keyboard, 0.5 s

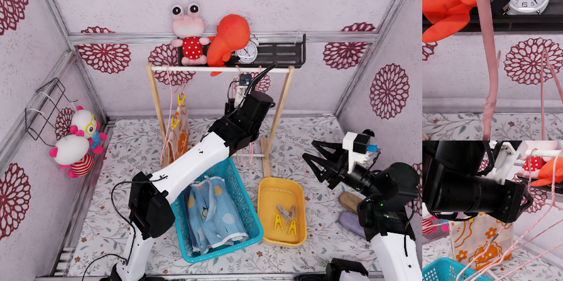R 257 505 383, -77 -8 63, 63 0 78, 50. L 84 526 599, -4 27 96, 100 4 3, 35. Camera 886, 0 77 64, 100 1 0

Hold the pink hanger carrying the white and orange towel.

L> a31 r13 s41 x1
